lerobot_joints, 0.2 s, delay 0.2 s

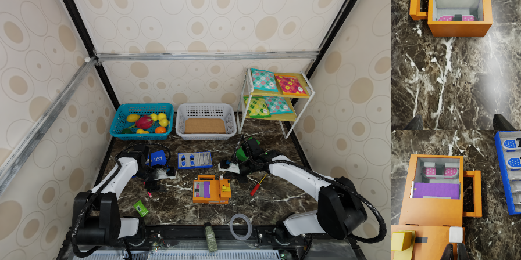R joints 27 81 50 -36 -36 -58, 225 -82 115, 0 66 -75, 100 2 2, 6. L joints -3 76 47 -61 35 90, 199 198 102, -3 -57 -82, -100 4 1, 65. Camera -122 65 875, 64 0 -77, 0 -100 0
{"right_j1.pos": 27.2, "right_j2.pos": 81.2, "right_j3.pos": 50.3, "right_j4.pos": -36.4, "right_j5.pos": -35.7, "right_j6.pos": -58.2, "right_grip.pos": 6, "left_j1.pos": -2.8, "left_j2.pos": 75.8, "left_j3.pos": 47.0, "left_j4.pos": -60.7, "left_j5.pos": 34.9, "left_j6.pos": 89.6, "left_grip.pos": 69}

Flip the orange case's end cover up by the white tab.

{"right_j1.pos": 37.8, "right_j2.pos": 87.8, "right_j3.pos": 62.3, "right_j4.pos": -46.5, "right_j5.pos": -18.9, "right_j6.pos": -48.4, "right_grip.pos": 6, "left_j1.pos": -2.8, "left_j2.pos": 75.8, "left_j3.pos": 47.0, "left_j4.pos": -60.7, "left_j5.pos": 34.9, "left_j6.pos": 89.6, "left_grip.pos": 71}
